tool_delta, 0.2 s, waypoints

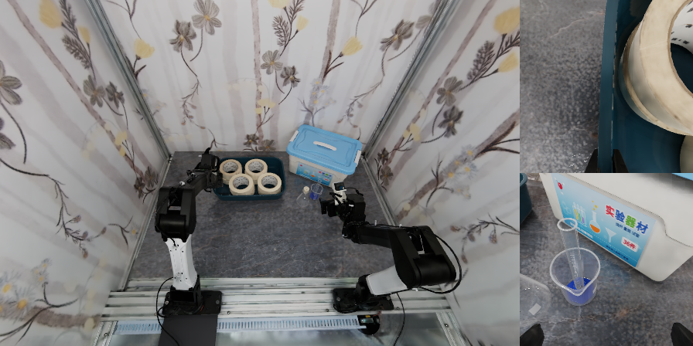R 325 805 516, -13 46 88, 98 -8 19, 95. L -218 838 629, 0 85 53, 100 -3 5, 9. Camera 903, 0 77 63, 100 0 0

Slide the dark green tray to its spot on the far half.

L495512492504503500491
